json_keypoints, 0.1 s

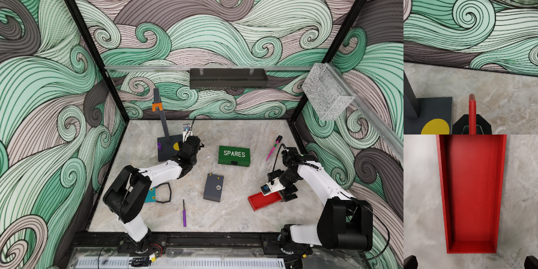R 204 -293 82, -4 12 -99, 94 34 1, 93. L 447 120 195, 96 9 -25, 11 -99 6, 5. Camera -123 49 879, 64 1 -77, 0 -100 0
{"right": {"points": [208.8, -307.9, 201.5, 151.2, -312.5, 82.0, 257.6, -274.3, 82.8]}, "left": {"points": [331.4, 108.7, 224.8, 448.4, 107.5, 195.3, 445.7, 132.3, 194.0]}}

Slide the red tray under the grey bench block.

{"left": {"points": [358.4, 127.3, 193.1, 471.1, 149.2, 156.7, 465.6, 168.4, 156.7]}}
